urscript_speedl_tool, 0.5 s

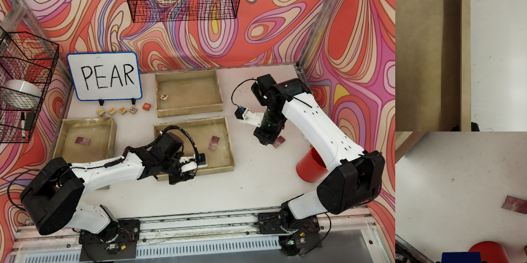R 211 691 385, 4 100 4, 55 -5 83, 27. L -39 816 312, 58 81 10, 12 4 -99, 7. Camera 870, -2 86 51, 100 2 0

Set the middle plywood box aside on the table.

speedl(in_tool([-0.200, 0.097, -0.008, -0.03, 0.01, 0.51]), a=5) # right
rq_move(255) # right
speedl(in_tool([-0.003, -0.019, -0.045, 0.59, -0.05, -0.77]), a=5) # left
rq_move(255) # left
